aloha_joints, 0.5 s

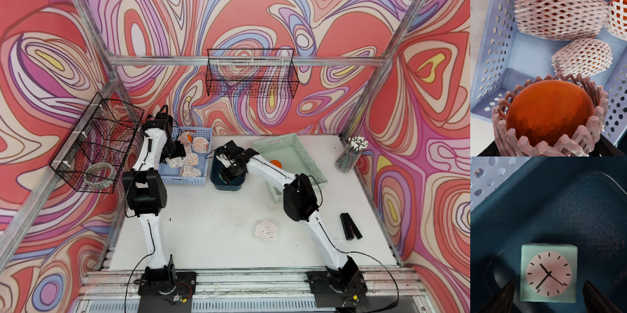R joints 40 146 132 -51 -1 0, 446 89 46, 32 29 -90, 66 -75 -1, 67. L joints 2 124 121 -76 -2 -14, 463 335 144, 19 4 -98, 31 -95 2, 71. Camera -130 63 885, 63 0 -77, -1 -100 0
[0.032, 2.170, 2.119, -1.324, -0.026, -0.250, 0.77, 0.705, 2.547, 2.301, -0.886, -0.010, -0.006, 0.73]

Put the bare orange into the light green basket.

[-0.022, 1.842, 1.612, -0.863, 0.167, 0.147, 0.66, 0.724, 2.137, 1.902, -0.728, 0.021, 0.199, 0.72]
